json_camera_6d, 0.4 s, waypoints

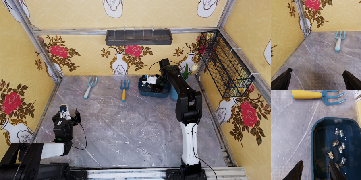R 113 -16 985, -41 36 84, 17 -87 46, 47. L -402 132 872, -31 -58 75, 95 -13 29, 92. Camera 875, -1 -64 -77
{"right": {"position": [0.113, -0.016, 0.985], "rotation": [-0.897, -0.327, -0.298, 0.166, -0.873, 0.459], "gripper": 0.047}, "left": {"position": [-0.402, 0.132, 0.872], "rotation": [0.074, -0.806, -0.587, 0.948, -0.127, 0.293], "gripper": 0.092}}

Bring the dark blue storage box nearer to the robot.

{"right": {"position": [0.108, 0.028, 1.046], "rotation": [-0.896, -0.319, -0.309, 0.138, -0.862, 0.488], "gripper": 0.046}, "left": {"position": [-0.402, 0.132, 0.872], "rotation": [0.074, -0.806, -0.587, 0.948, -0.127, 0.293], "gripper": 0.092}}
